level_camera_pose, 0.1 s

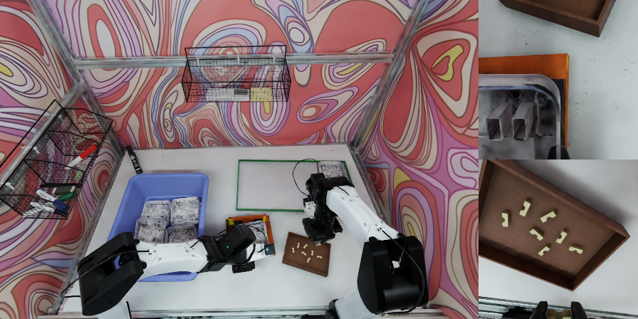R 232 766 325, 3 99 -16, 99 0 17, 16. L 24 830 309, 50 82 30, 11 28 -95, 2. Camera 873, -2 75 66, 100 3 0
R558691331503599484599500517016 L506708327550582530511528405002

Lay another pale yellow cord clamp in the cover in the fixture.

R558692331503599484599500517011 L507707328550581532513529405000
